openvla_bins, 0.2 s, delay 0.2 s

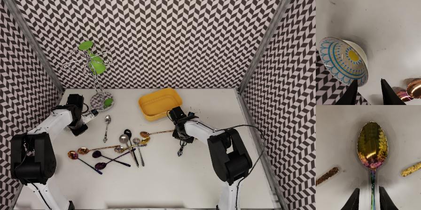R 138 166 974, 15 34 93, 92 30 -26, 31. L -408 120 946, -31 38 87, 65 76 -10, 38. Camera 889, 0 -62 -78

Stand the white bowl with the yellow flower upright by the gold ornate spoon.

128 128 127 128 128 128 88 128 128 128 128 127 127 103
